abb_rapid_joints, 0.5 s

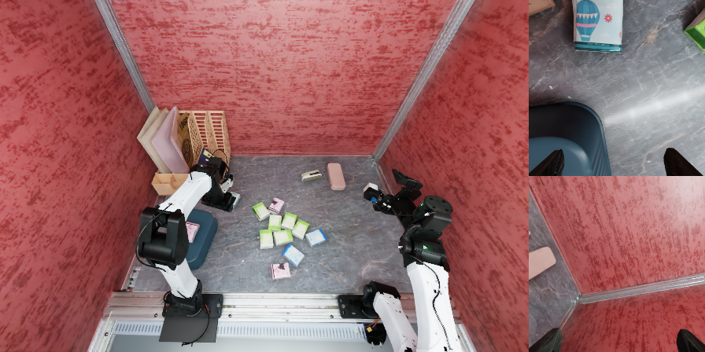R joints -16 42 43 -8 -20 -74, 300 -332 340, 99 6 -11, 13 -29 95, 82. L joints -10 100 81 -64 3 8, 335 234 120, 9 -7 -99, -33 -94 3, 72. Camera -120 59 879, 63 0 -77, 1 -100 0
T_ROB_R: MoveAbsJ [-15.7,41.7,43.2,-7.8,-20.0,-74.3], vmax, fine, tool0;
T_ROB_R: g_MoveTo 82.2;
T_ROB_L: MoveAbsJ [-10.0,99.7,80.7,-64.2,3.0,8.1], vmax, fine, tool0;
T_ROB_L: g_MoveTo 71.9;

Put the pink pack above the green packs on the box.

T_ROB_L: MoveAbsJ [-19.5,110.1,92.2,-64.4,0.5,-0.5], vmax, fine, tool0;
T_ROB_L: g_MoveTo 73.0;
